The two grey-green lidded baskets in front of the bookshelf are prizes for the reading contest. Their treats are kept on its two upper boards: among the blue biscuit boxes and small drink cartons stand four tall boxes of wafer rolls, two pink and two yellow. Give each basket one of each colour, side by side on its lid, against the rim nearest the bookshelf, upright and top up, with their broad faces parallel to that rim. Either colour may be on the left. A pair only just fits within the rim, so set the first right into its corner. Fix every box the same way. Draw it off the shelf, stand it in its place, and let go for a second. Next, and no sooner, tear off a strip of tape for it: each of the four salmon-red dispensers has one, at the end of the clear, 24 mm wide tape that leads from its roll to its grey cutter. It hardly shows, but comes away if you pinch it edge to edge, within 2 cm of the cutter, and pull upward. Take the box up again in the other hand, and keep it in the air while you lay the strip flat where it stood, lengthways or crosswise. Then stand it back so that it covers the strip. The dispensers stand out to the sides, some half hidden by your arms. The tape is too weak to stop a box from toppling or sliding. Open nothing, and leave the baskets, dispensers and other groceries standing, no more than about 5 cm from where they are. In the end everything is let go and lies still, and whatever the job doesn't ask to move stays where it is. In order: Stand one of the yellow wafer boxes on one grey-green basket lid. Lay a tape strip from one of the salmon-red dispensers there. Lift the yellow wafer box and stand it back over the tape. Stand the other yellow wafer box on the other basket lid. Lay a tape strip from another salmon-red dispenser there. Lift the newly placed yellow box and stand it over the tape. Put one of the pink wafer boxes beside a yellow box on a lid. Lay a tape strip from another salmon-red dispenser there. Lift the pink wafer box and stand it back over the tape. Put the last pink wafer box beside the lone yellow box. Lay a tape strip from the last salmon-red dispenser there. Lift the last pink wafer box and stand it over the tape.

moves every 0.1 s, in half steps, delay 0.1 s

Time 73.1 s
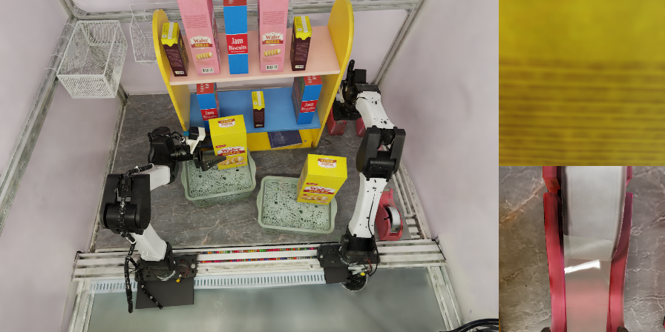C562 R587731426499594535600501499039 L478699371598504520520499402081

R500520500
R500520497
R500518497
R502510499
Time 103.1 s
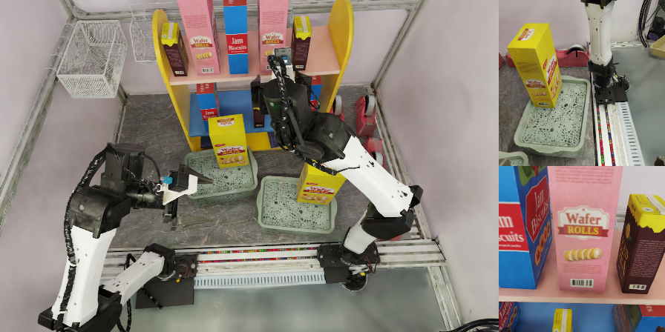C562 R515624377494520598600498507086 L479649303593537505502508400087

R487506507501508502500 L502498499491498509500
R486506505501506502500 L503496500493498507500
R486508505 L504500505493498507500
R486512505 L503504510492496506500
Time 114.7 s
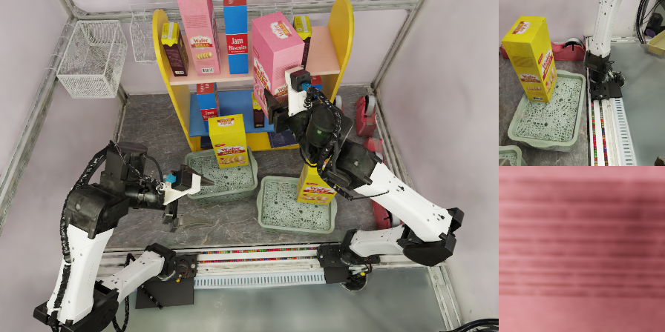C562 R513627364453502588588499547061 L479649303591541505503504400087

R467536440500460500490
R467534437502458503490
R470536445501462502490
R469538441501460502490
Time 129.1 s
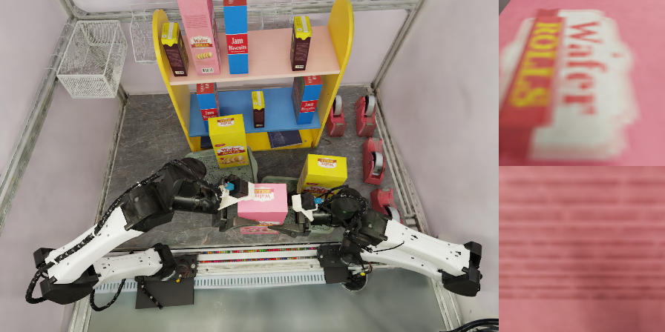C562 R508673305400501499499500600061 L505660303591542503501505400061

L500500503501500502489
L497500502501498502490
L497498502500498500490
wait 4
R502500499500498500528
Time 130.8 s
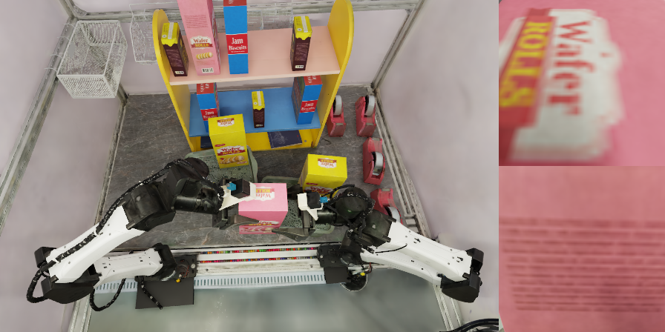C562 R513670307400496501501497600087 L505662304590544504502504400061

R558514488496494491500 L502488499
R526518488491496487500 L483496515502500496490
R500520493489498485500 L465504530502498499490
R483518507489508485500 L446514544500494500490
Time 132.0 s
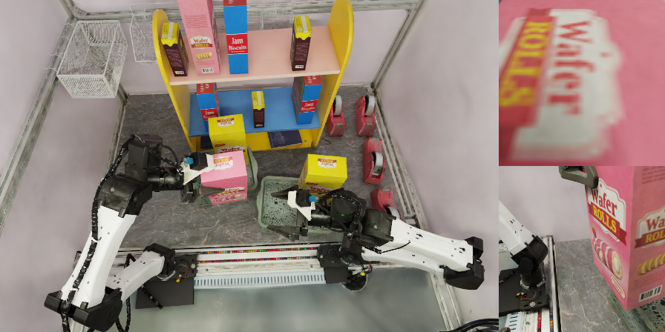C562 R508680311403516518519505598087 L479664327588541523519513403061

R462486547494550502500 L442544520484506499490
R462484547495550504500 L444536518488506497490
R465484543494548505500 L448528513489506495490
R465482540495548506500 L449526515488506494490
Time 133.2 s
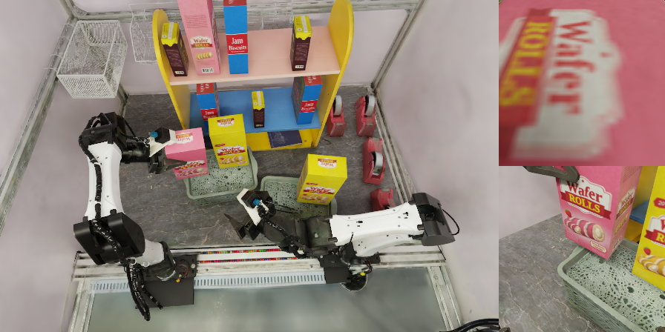C562 R485687319428529563567504574087 L451678355584547527522516404061

R483500517498534504500 L510504527481508481490
R495496514500526503500 L514500509481506481490
R498496511500522503500 L517502503480506482490
R499498508501518502500 L519502499479504481490
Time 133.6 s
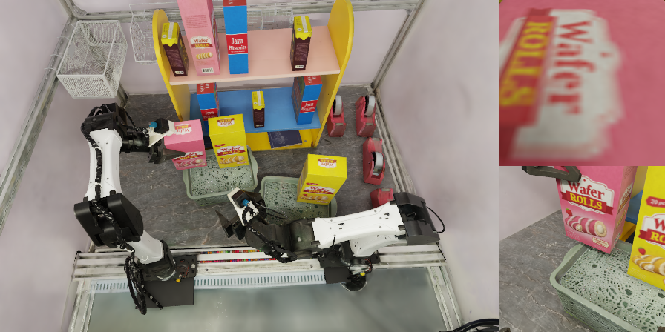C562 R482688321436528571575505565087 L450679362585546525519517403061

R495500506500518500500 L520500503479504481490
R494502505502516499500 L518504501476504480490
R496502505502514499500 L518502501477504482490
R499502506502514499500 L517502500477504482490
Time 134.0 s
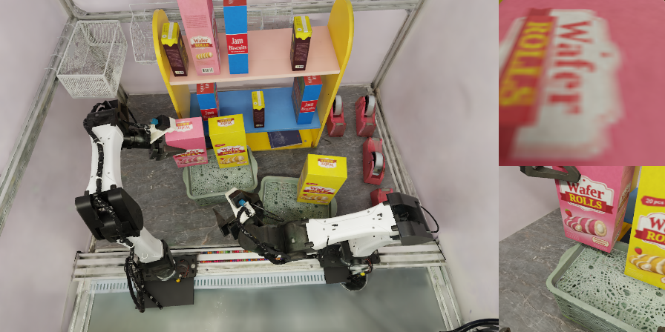C562 R480689322439529574578505562087 L450680365586546524518517403061

R498502504502514499500 L518502497477504482490
R498500504502514499500 L518502494477504482490
R501498502502510499500 L518502487474502482490
R504498502502508499500 L517502483474502482490
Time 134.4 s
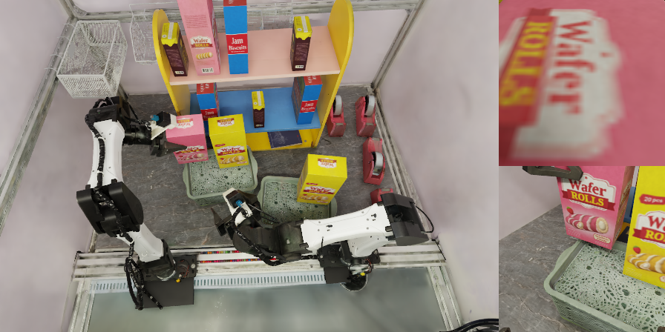C562 R479689322442529576580505559087 L451680368586546523517518403061

R506498501502508499500 L518500480474502482490
R504496502502508499500 L518500480474502482490
R504496502502506499500 L518500480475502483490
R504498502 L518500480475500483490
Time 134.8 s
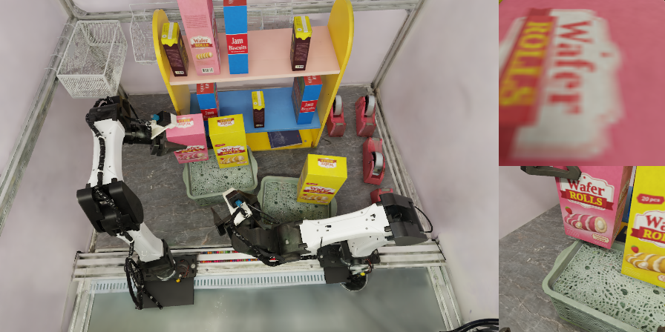C562 R480689322443529577581505558087 L451680367587545522517516403061

R504502502 L515500479477500485490
L511500482481500487490
L505504484484500492490
L503506488486500495490
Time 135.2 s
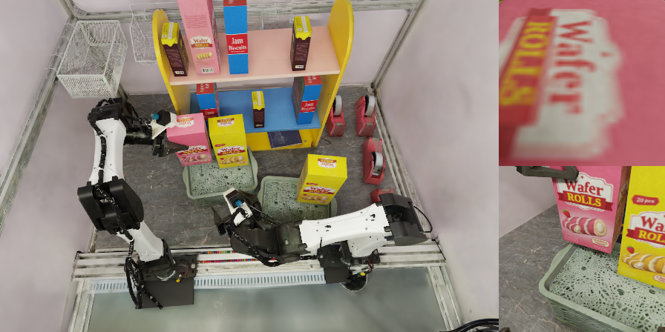C562 R480689322444529578582504557087 L452679366589541519517510402061

L501506492492500499490
L501504494
L500504497
hold
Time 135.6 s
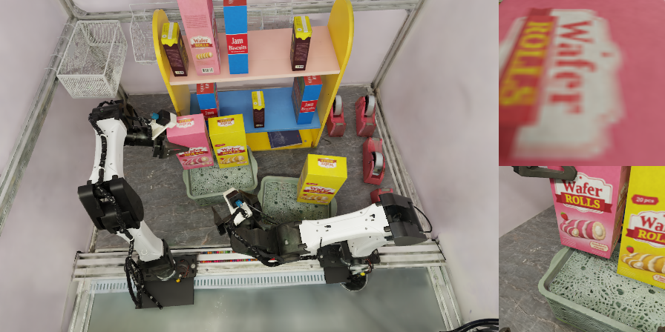C562 R480689322444529578582504557087 L453680365590541518517506402061

hold
hold
hold
L506508498501502494490
L511514495499504488490
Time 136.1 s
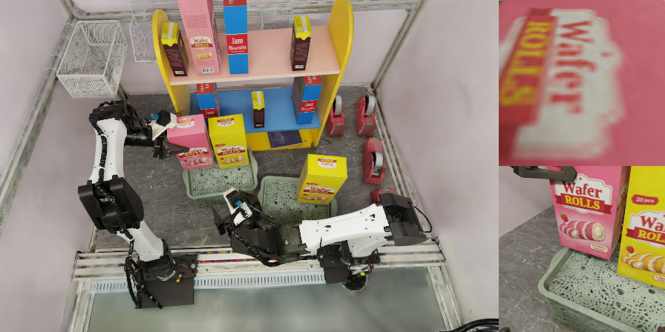C562 R480689322444529578582504557087 L453681364590540517517504401061

L512516496501502487490
L511512502506502488490
L507508507507500493490
L506504508509500496490
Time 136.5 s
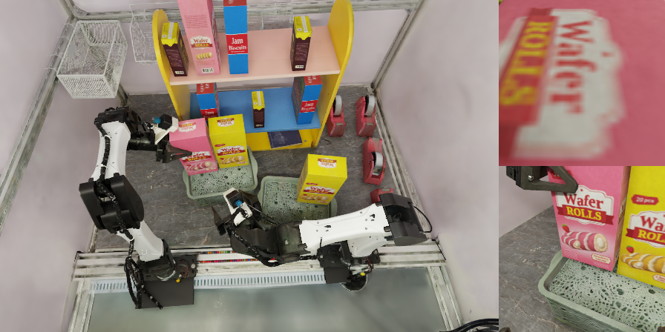C562 R480689322444529578582504557087 L455684364592536515516500401061

L503504508510500497490
L502508506509500499490
L502510506507500500490
L502512506507500500490
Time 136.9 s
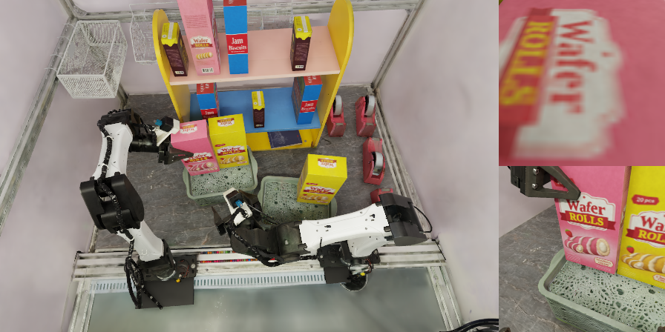C562 R480689322444529578582504557087 L455687364592535515516501401061

L502514506507500503490
L502516506507498503490
L503514508506498505490
L502510506506498505490
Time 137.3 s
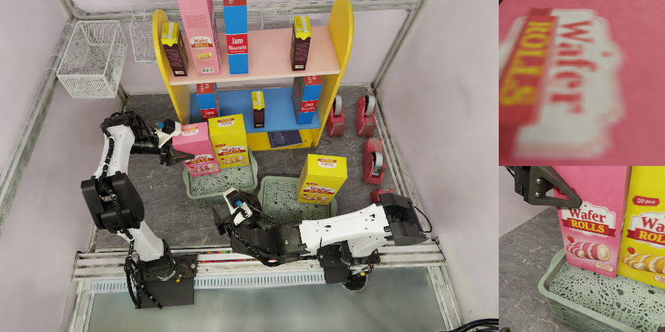C562 R480689322444529578582504557087 L456689364592535516516501401061

L502510506505500506490
L502510506505500506490
L501510504505502506490
L501510504506502505490
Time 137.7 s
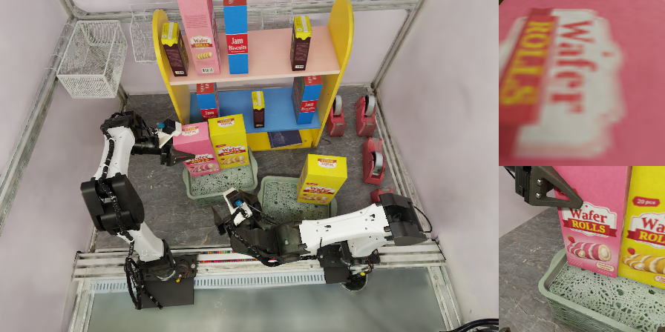C562 R480689322444529578582504557087 L456689364592535516517501401061

L501512504506502505490
L501512504505502506490
L501512504505502506490
L501510504505502506490
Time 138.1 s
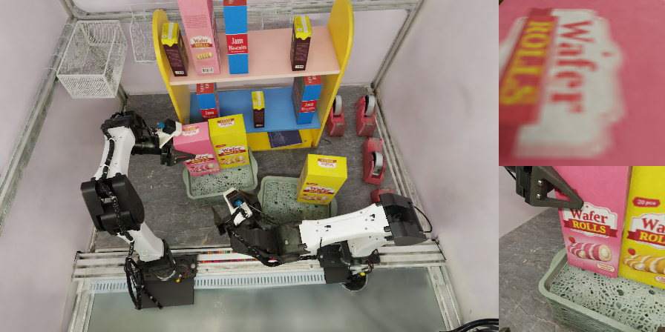C562 R480689322444528578582505557087 L456689364592535516517502401061

L499506508505500506490
L497502512502500506490
L496502515502500506490
L494502519502500506490
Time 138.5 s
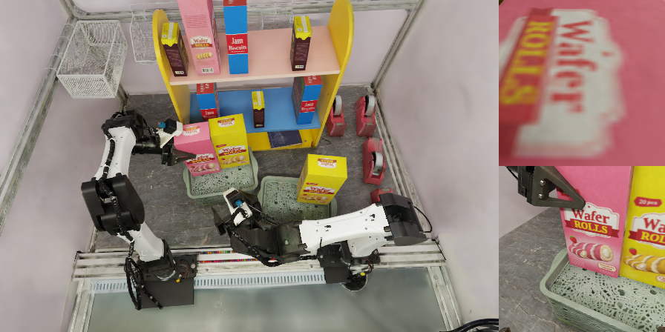C562 R480689322444529578582505557087 L456689365592536516517502401061

L494502519
L493504517
L492504513
L492504513
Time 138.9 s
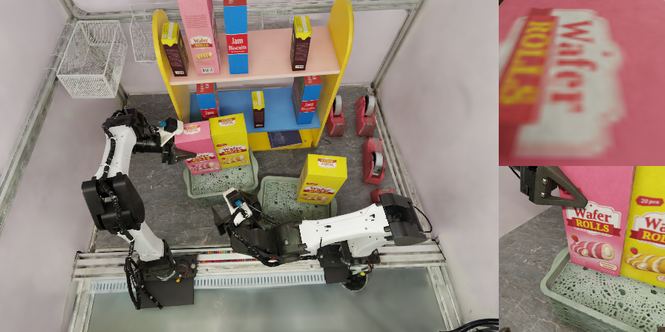C562 R480689322444529578582505557087 L457689366592536516517502401061

L492504513
L492504513
L493502510
L492502506
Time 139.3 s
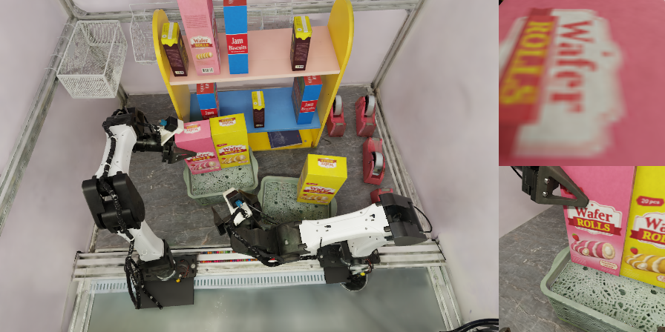C562 R480689322444529578582505557087 L456689367592537516517502401061

L494502505
L494502502
L496502501
L497502500
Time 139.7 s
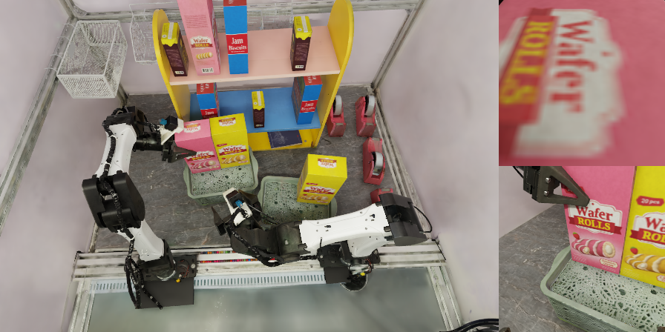C562 R480689322444529578582505557087 L456689367591537516516503401061

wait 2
R500500500500502500460 L497502500501502502524
R500500500500500500460 L497502500501502502524
R502500499500500500472 L499500498497500500516
R503502500500500500492 L504490495494498495500
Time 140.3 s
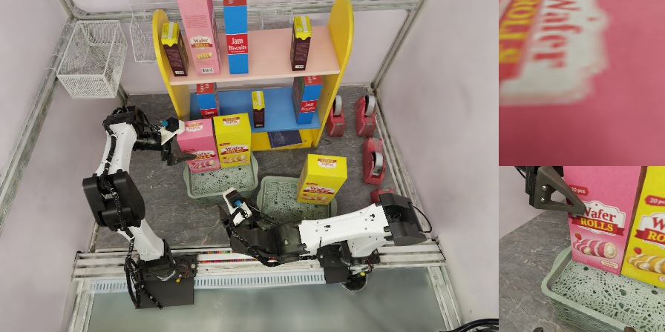C562 R480689322444528578582505557045 L456691368590540516514507401083

R503502500500500500495 L505486494494496492500
L505486494494496492500
L505486494494498492500
L505486494497498492500
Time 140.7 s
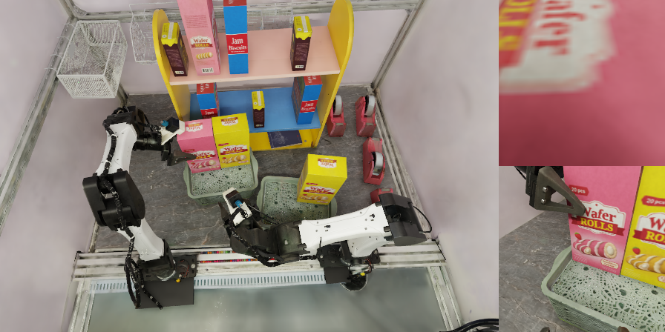C562 R480689322444528578582505557040 L456691368590540516515506401083

R515502521495504496500 L505486494497498492500
R529502543488508494500 L503488493496498495500
R543502563481510491500 L503492493
R551496577477514489500 L501496494
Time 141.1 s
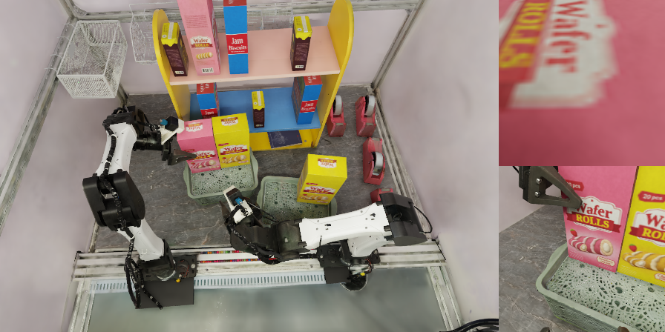C562 R484690329449534579585504553040 L456690368591538516516504401083

R551492574474512492500 L499500496
R552498568473510490500
R555506566471510487500
R557508565471508484500
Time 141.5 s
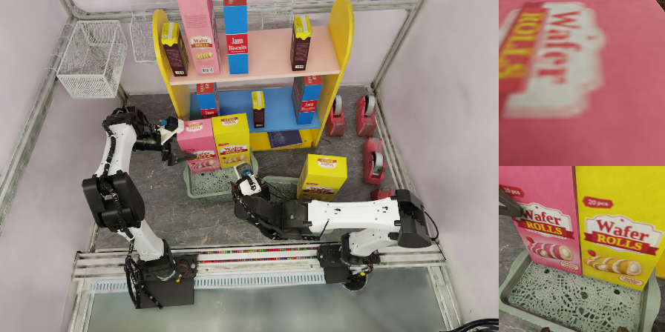C562 R491689341456544579589507546040 L456689367591538516516503401083

R541506542477504489500
R541506539477504489500
R546506546475506489500
R551500560472508488500
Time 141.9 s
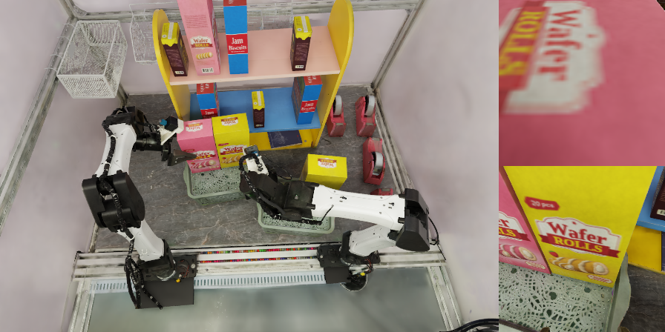C562 R498689352464555575592507539040 L456689367591538516516503401083

R541502547479508491500
R538514539478504486500
R539522541474502482500
R548518559471506481500
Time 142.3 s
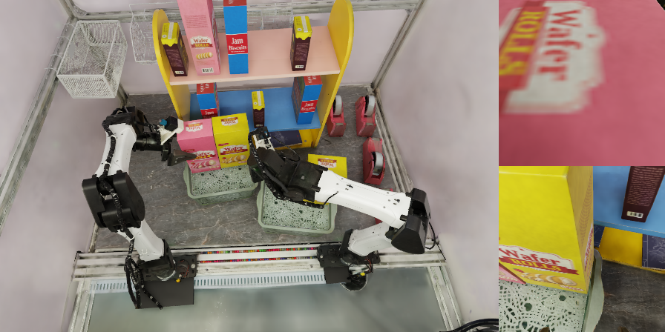C562 R504689359469563571594508533040 L456689367591538516516503401083

R540512545478504486500
R541516537476502488500
R547518538474502484500
R553516553471504484500
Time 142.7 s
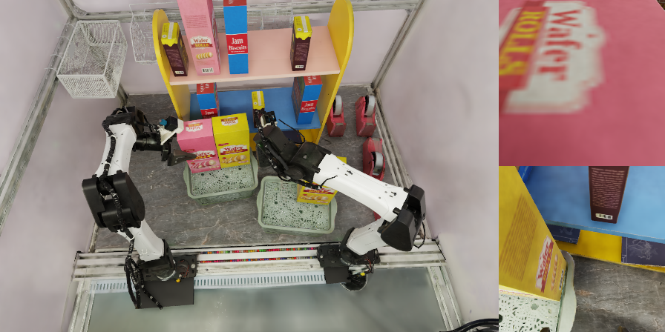C562 R511689369476571566596507527040 L456689367591538516516503401083

R543514538478504486500
R548518522476502488500
R561518515475502489500
R575514525473504490500
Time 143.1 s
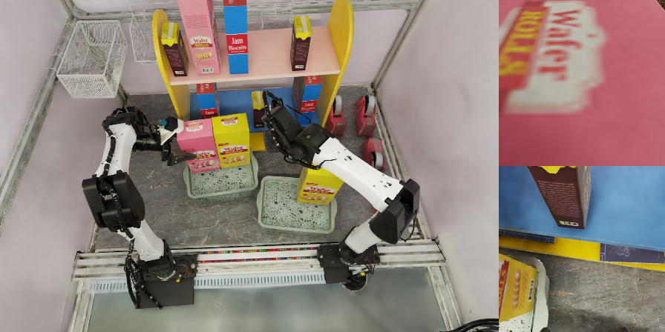C562 R519690377482578560598506521040 L456689367591538516516503401083

R561514520479504491500
R560516504480502492500
R565520490480500492500
R582518490480502492500
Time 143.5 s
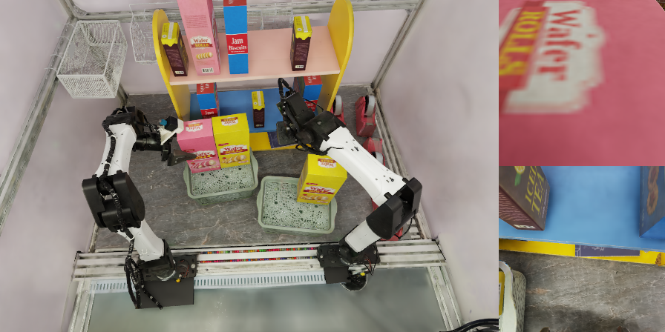C562 R531691381488584554599505514040 L456689367591538516516503401083

R597514487481506494500
R597510474484504495500
R593510465485502496500
R565510467488498497500
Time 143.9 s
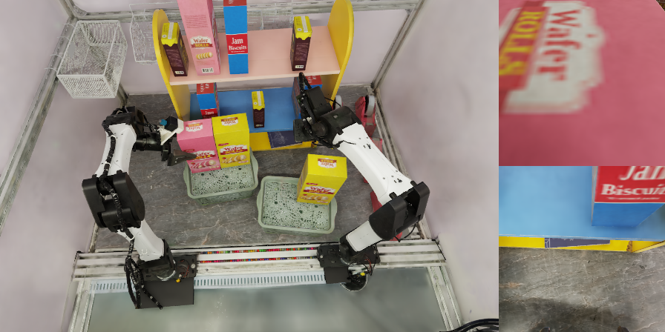C562 R547692381493586550600504507040 L456689367591538516516504401083

R564514469486498498500
R568518471486500498500
R583522467484502499500
R565516470489502498500
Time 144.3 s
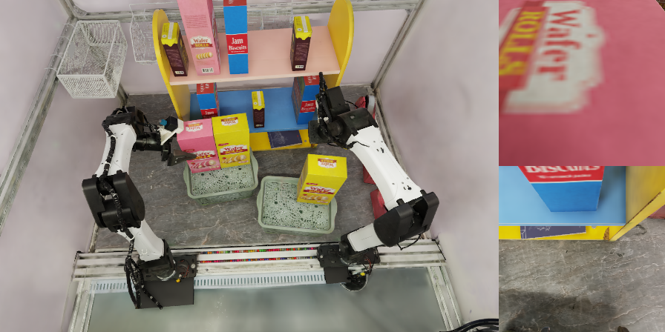C562 R557693379495588547600504504040 L456689367591538516516504401083

R561516475487500499500
R565520480487498499500
R579528482483500500500
R559524479484500499500
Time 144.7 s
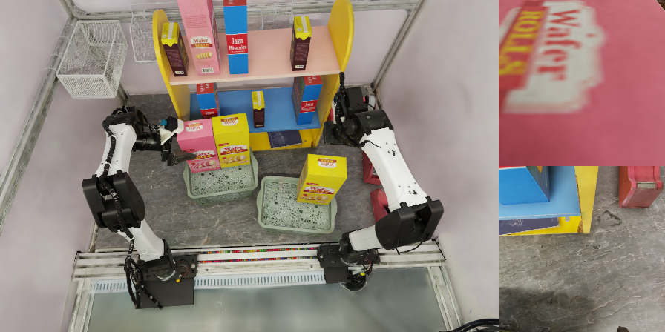C562 R569695379497590544600504498040 L456690367591538516516504401083

R552524487484498499500
R554528496483498500500
R571536503481500501500
R556530502483500500500
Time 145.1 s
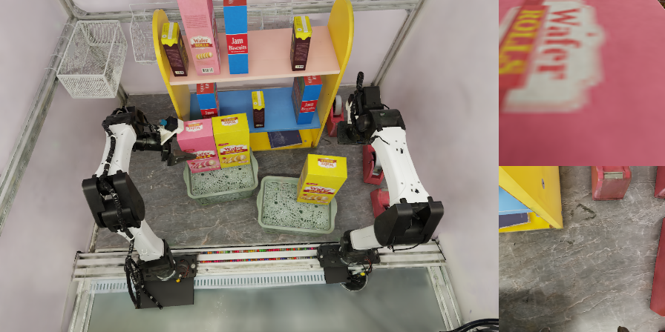C562 R582699380501592538600502493040 L456690367591538516516504401083

R547522508484498502500
R549516514485498503500
R564522520485500503500
R553522508485500503500
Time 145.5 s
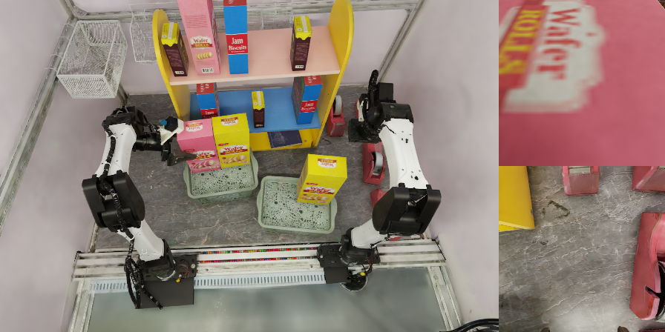C562 R592702384502594533599502489040 L456690367591538516516504401083

R549524506485498503500
R551522512485498503500
R564526520484500505500
R550524511485500503500
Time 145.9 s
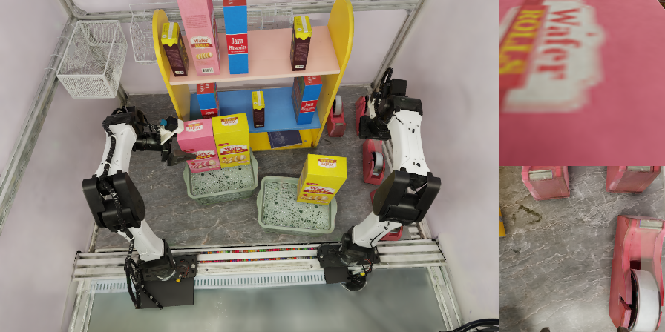C562 R603706388503596529599501486040 L456690367591538516516504401083

R547526508484500505500
R544522505484500505500
R550522511484500505500
R548526505484502505500
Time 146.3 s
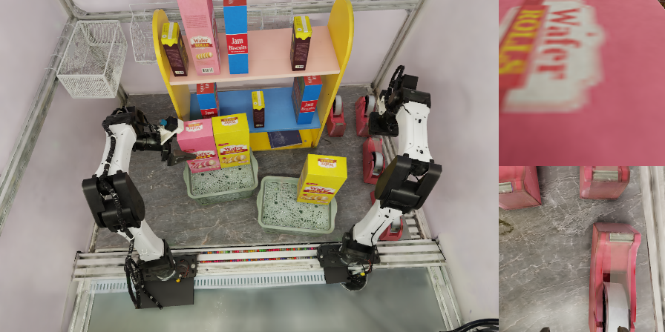C562 R611709392504597525599500484040 L456690367591538516516504401083

R530522493486500505500
R519516491486500505500
R516512491488498504500
R519514496488500504500
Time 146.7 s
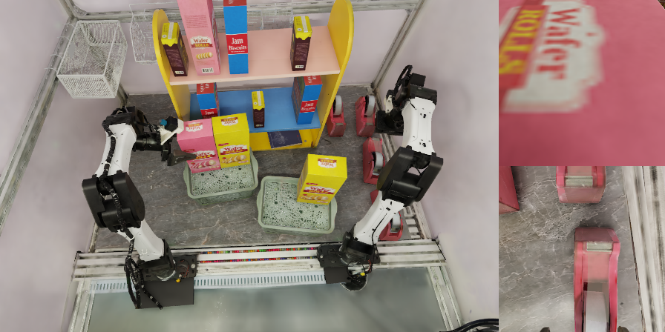C562 R615710393504597522599500483040 L456690367591538516516504401083

R519518491488500504500
R516518488488500504500
R516516488488500504500
R516514491488500504500
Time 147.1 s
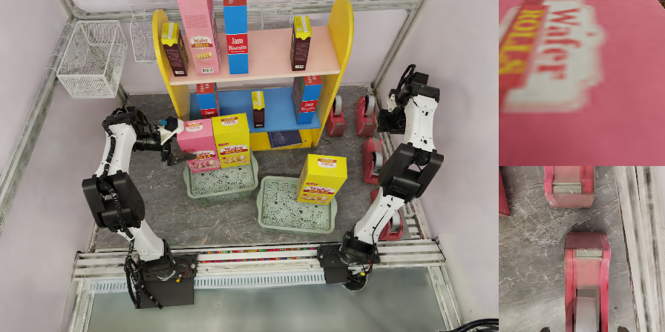C562 R618711394504598521598499482040 L456690367591538516516504401083

R516514491488500504500
R511514487488500504500
R504512482489500505500
R501510482491500504500
